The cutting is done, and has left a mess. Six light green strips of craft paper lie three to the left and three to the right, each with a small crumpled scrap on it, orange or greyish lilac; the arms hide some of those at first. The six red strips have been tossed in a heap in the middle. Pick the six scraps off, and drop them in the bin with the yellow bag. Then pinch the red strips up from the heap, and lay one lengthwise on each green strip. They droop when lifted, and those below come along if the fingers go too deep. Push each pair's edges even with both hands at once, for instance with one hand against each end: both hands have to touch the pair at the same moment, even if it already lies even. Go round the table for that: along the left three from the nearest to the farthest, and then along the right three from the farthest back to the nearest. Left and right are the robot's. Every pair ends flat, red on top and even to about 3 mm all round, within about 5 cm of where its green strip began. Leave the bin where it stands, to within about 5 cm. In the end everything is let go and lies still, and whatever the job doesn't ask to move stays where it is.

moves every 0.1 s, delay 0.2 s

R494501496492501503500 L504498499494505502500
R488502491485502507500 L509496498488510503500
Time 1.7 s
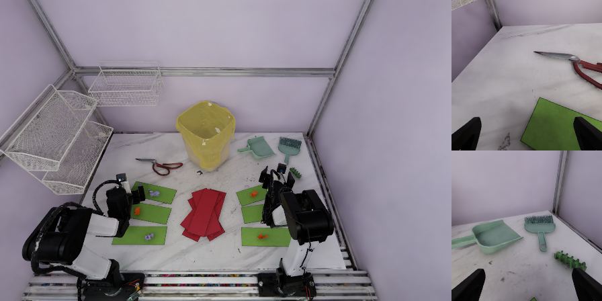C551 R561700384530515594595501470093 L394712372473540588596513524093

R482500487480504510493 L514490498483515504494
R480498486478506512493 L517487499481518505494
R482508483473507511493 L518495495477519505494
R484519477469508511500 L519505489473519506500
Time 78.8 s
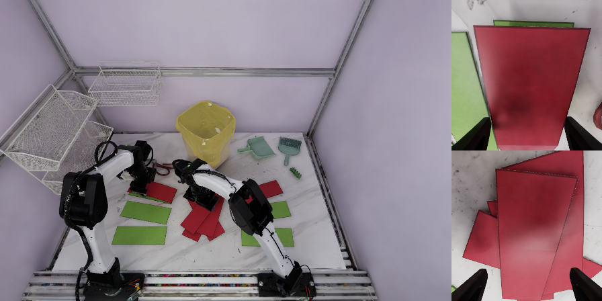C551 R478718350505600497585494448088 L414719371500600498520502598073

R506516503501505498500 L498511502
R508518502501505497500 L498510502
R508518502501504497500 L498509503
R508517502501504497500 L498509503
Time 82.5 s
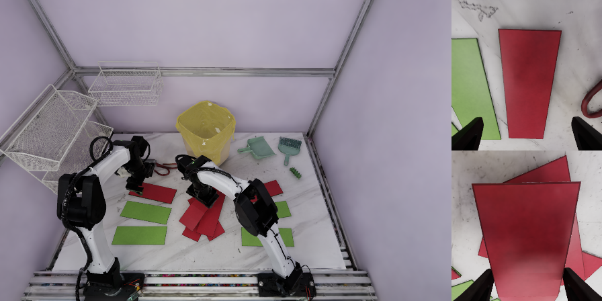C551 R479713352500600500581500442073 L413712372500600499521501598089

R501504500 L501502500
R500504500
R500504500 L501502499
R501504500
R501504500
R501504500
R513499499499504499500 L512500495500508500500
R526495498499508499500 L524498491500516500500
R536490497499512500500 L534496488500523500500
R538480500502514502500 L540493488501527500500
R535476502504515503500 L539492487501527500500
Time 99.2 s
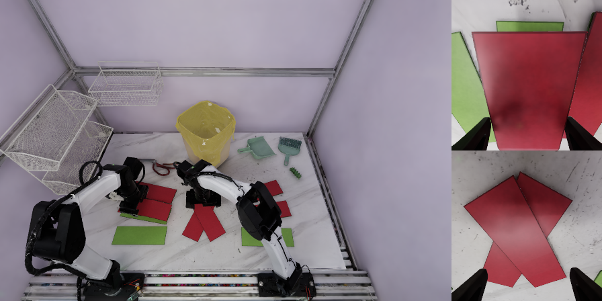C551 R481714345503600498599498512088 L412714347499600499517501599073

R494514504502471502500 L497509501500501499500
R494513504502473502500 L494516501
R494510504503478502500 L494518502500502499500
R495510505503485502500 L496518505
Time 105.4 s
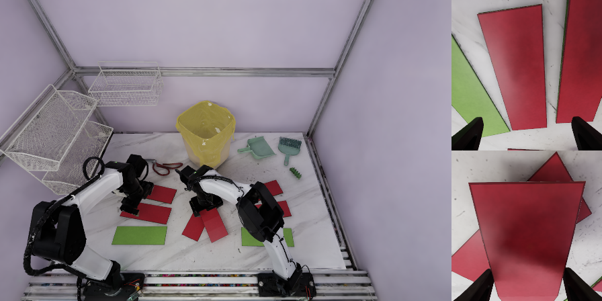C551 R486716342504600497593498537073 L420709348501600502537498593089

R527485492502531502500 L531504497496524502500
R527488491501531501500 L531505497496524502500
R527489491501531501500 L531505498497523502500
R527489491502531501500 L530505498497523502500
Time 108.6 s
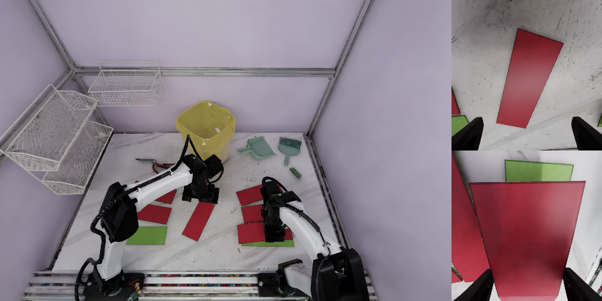C551 R545713321499600500504500400073 L479705348501600501599499487089

R504502497500504499500 L503512499498504503500
R503502497500503499500 L501512499498503503500
R503502496 L501512499498502502500
R503501497 L501512499498502502500
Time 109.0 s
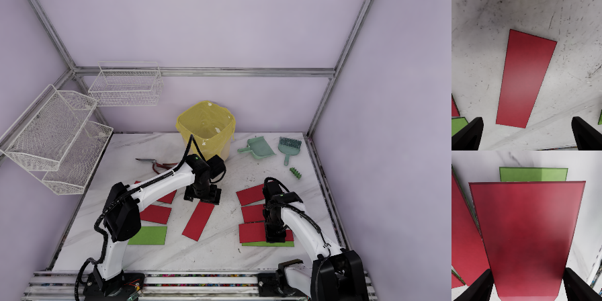C551 R546713320499600500500500400073 L481705348501600501599499483089

R503501497 L501513499498501502500
R502501498 L501511499
R502500498 L501507499
R502500499 L501503499
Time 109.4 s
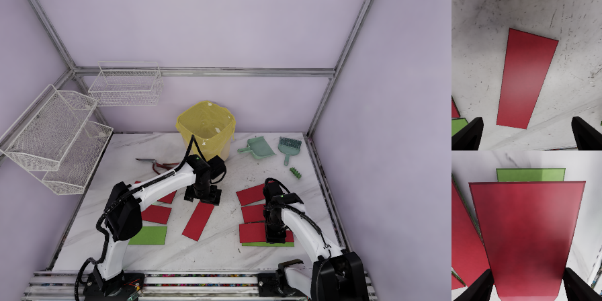C551 R546714320499600500498500400073 L481707348499600499598501482089

hold
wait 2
L498512501501506500500
L497524502501512500500
R504508499 L495532502501516499500
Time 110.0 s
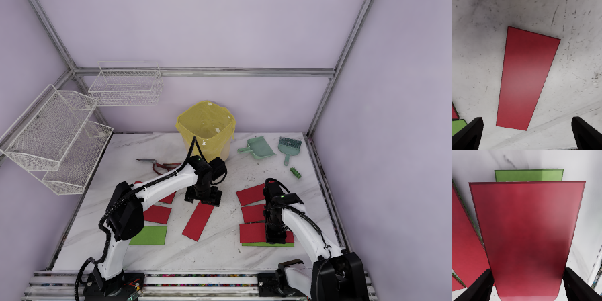C551 R547714320500600500498500400073 L481708347499600499598501481089

R506514499 L497529504502516498500
R507518500 L499524507504515497500
R504517504 L501518508504510497500
R501515507502497501500 L501514508504506497500
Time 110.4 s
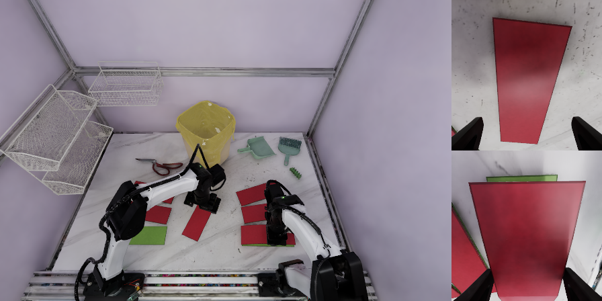C551 R548716318501600498495498400073 L479718345497600497594502467089

R500514507502497501500 L500511507503503498500
R499513506502497501500 L499510506
R499512506502498501500 L498510505
R499511505 L497511504
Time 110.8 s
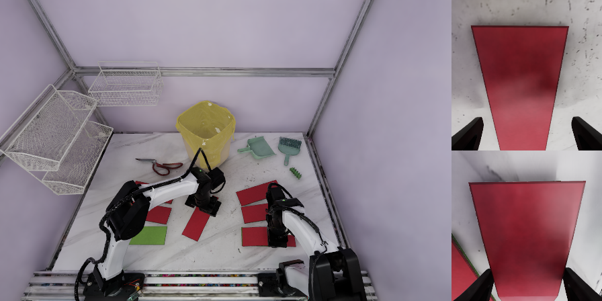C551 R550720318501600498496498400073 L480722346499600499592500460089

R499511505 L495512503
R499510505 L495511503
R499507505 L495509503
R498504505 L496506504
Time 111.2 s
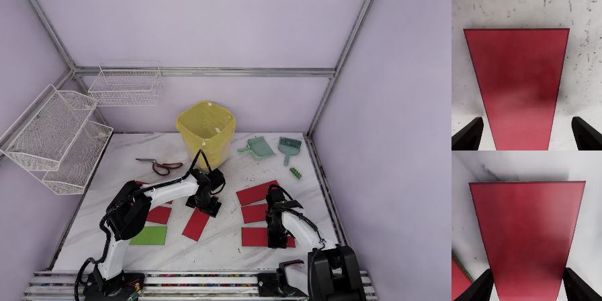C551 R550724318501600499495499400073 L480725346500600500591500460089

R498503504 L495505503
R498503503 L495504503
R498503503 L495504503
R498502502 L495504502
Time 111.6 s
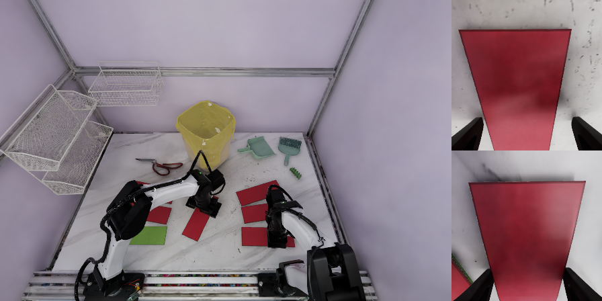C551 R550724319500600500496500400073 L480725346501600500591500459089

R499501501 L495504502
L496503501
L498501501
hold
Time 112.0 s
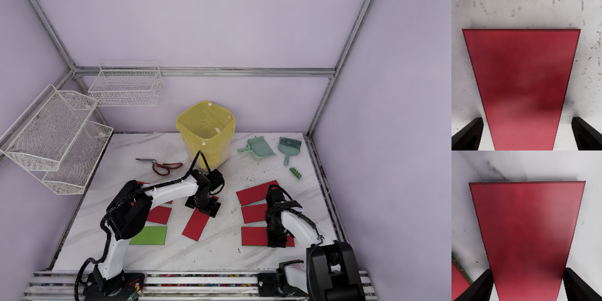C551 R550725320500600500497500400073 L479726347500600500592500460089

hold
hold
hold
hold
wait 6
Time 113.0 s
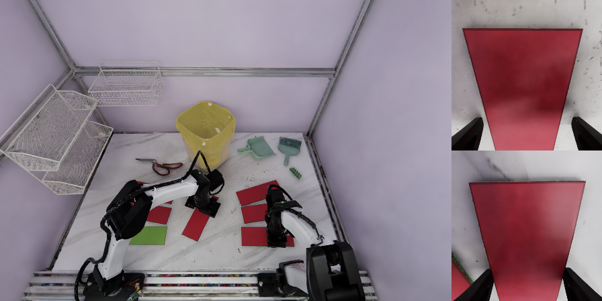C551 R550725319500600500497500400073 L479726347500600500592500460089

hold
R500500499500500500516 L499500501500500500479
R500500499499500500516 L499500501500500500479
R500500500500500500511 L499500500500500500489
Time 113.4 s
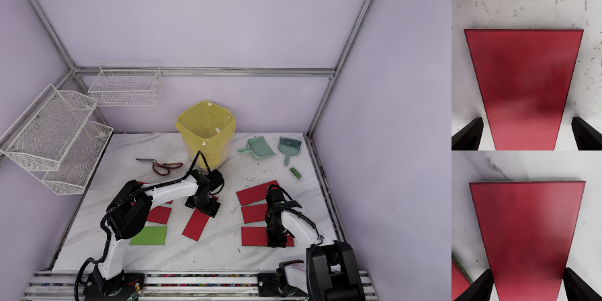C551 R550725319500600500497500400077 L479726347500600501592500460080

L500500499500500500495
L499500499500500500495
L499500500500500500495
L500500499500500500505
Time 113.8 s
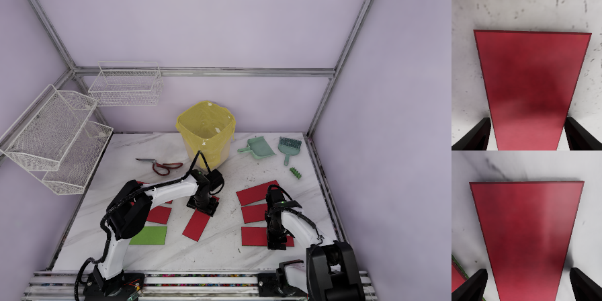C551 R550725319500600500497500400088 L479726347500600501592500460073

L500500499
R500498500
R500497500
R500472500 L500479499499500501500
R500448501 L499458499498500502500
R499451503 L501459500
R500469500 L503467501
R502492490495499499500 L500481498
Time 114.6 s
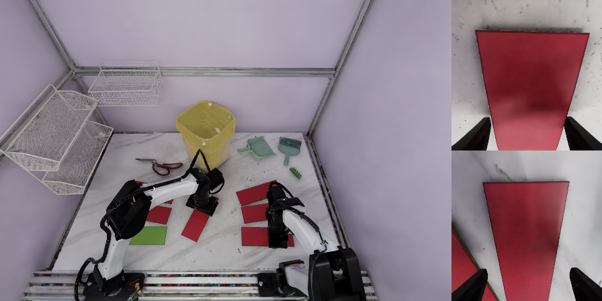C551 R549717321499600501497501400088 L479723347498600500592502460073

R502498492495499499500 L499486496
R501498498 L503485499
R500497501 L504486501
R500497503 L505486502501500497500
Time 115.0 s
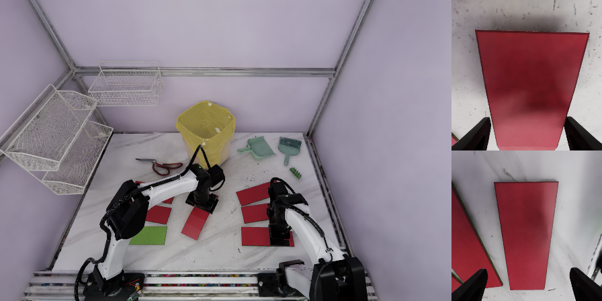C551 R549713319500600499498499400088 L478720347496600498592503460073

R500497503 L505488502501500497500
R500498503 L504491501
R500499502 L503493500
L502495500
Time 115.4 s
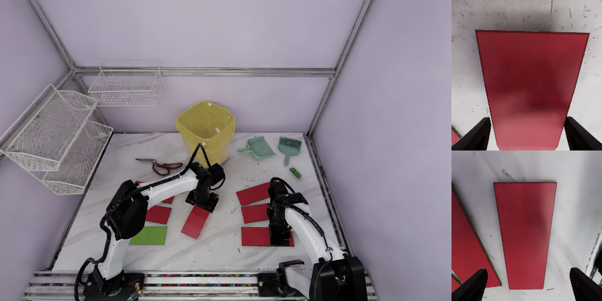C551 R550712319500600499498499400088 L479717347497600499592503460073

L502497500
L502499500
hold
hold
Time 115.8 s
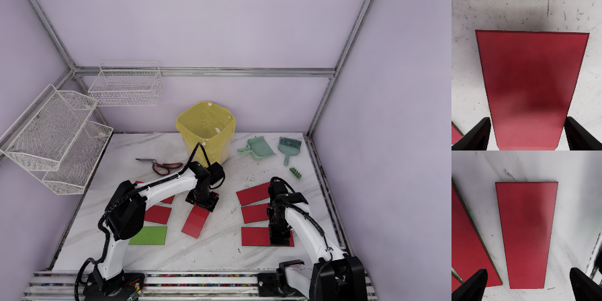C551 R549712319500600499498499400088 L479716347498600499592502460073

hold
R486500501502494500487 L491497496501492500500
R471500501503487501487 L482494492501484500500
R459500501504481501479 L472492488500477500500
R456501503504481502486 L469492488500473500500
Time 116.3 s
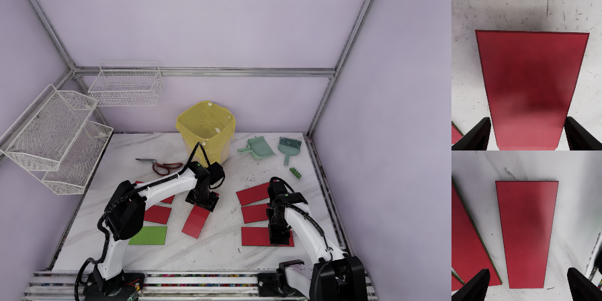C551 R546712319500600499505499400076 L478715346499600500593501464073

R457501505505483502480 L468495488499471501500
R457501506505484502486 L470498487499470501500
R456500506505484503480 L470500487499470501500
R455500506505483503486 L470501486499469501500
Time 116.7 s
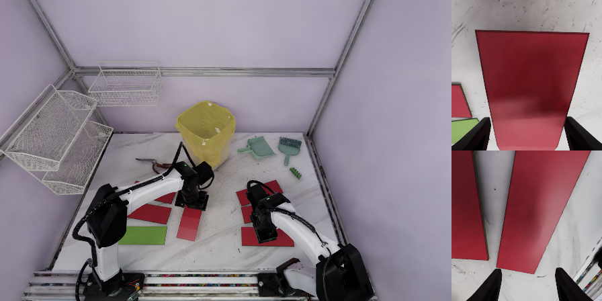C551 R532712318499600501529501404050 L468710343499600500599501488073

R455500506506483503480 L470501487499469501500
R455501505506482503487 L470502487499469501500
R456500505506482503480 L470504486499470501500
R456500506506482503487 L469505486498470501500
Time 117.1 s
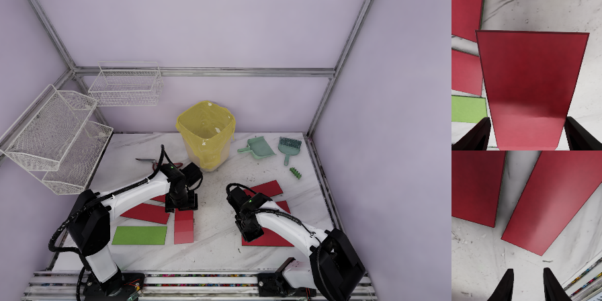C551 R520712319497600503546504411027 L460708340500600500599500513073

R456500506506481503488 L469506486498470502500
R456500505506480503494 L469506486498469502500
R456501505506479503492 L470508485498470502500
R456500505506479503500 L469509484498470502500
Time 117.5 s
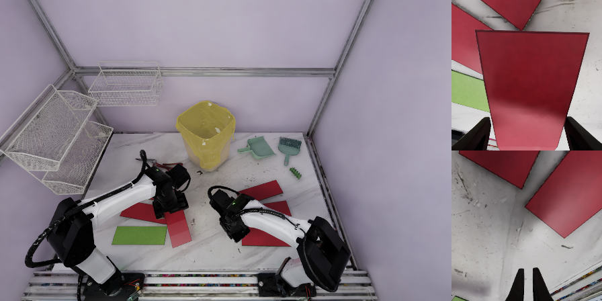C551 R505713319494600505564508424003 L449706336500600500590499543073

R456500504506479502500 L469510485498470502500
R456500504506479503500 L468511485497470502500
R456500503505478503500 L469512485497470502500
R458501503505478503500 L469512484497470502500
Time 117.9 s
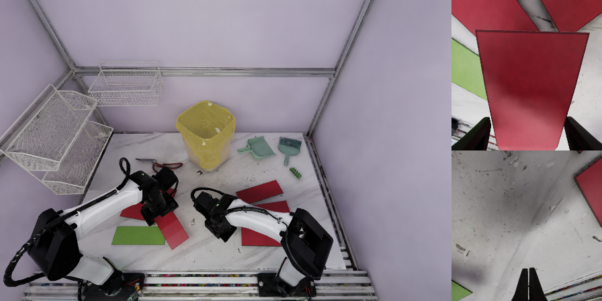C551 R494713319492600506577510437000 L441706333501600501577499564073

R457501502505478503500 L469513484497470502500
R457500501505478503500 L469514484497471502500
R456500501505478503500 L469516484497471502500
R456500501505478503500 L470517483497471502500
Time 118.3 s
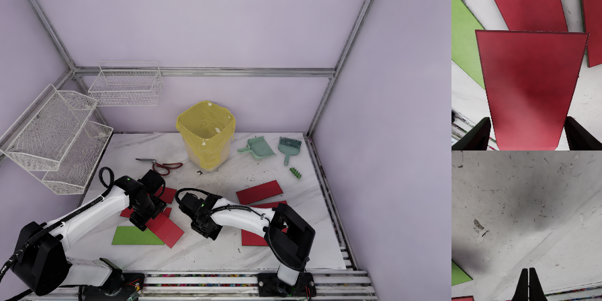C551 R480714320489599507590513457000 L430707329501600502552498585073

R457501500505478503500 L470517483496472501500
R460501499504480503500 L473516485496474501500
R469501499503483502500 L479515487496479501500
R473500498503486502500 L485514488496484501500
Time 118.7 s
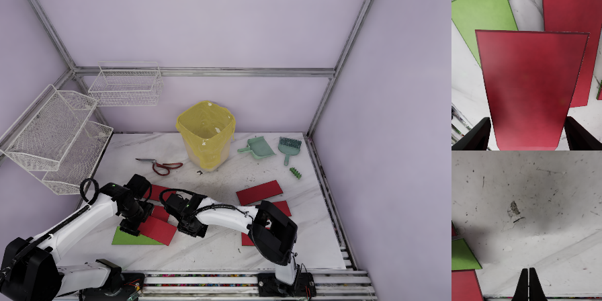C551 R467714321486599507596516477000 L420709326501600502526497596073

R478501497502487502500 L488513489496487501500
R479501496502488501500 L489513490496489501500
R482502496501490501500 L490513490496490501500
R484501496501491501500 L492512490496492501500
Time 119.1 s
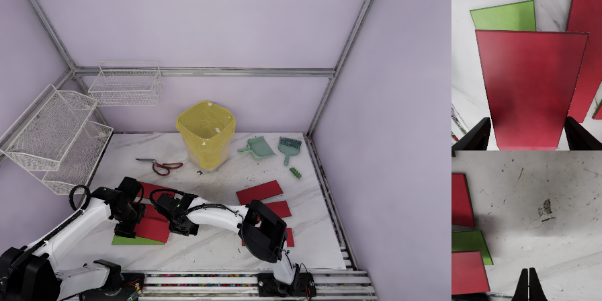C551 R461714322484598508598517487000 L416710325501600503514497599073

R486501495501492501500 L493511490496493501500
R486501495501493501500 L493511491496493501500
R485501495500493501500 L493512490495493501500
R486502495500493502500 L493512490495493501500
